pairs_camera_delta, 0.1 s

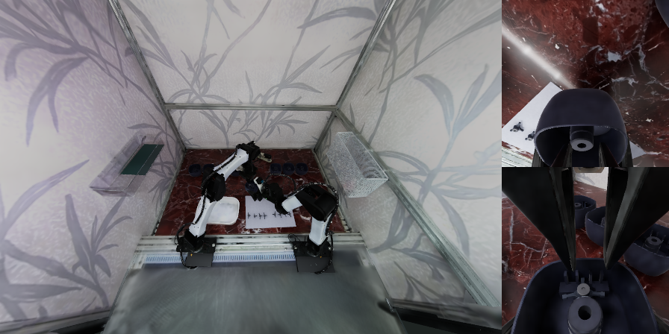R 18 130 903, -72 -30 62, 66 -57 48, 84. L -7 84 889, 9 71 70, 66 -57 49, 23. Camera 867, 2 -63 -78

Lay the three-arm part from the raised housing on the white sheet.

R: position x=+0 y=+0 z=+0 grip=-7 | L: position x=+3 y=-1 z=+1 rotation rx=+1.0 ry=+0.1 rz=-1.4 grip=-1
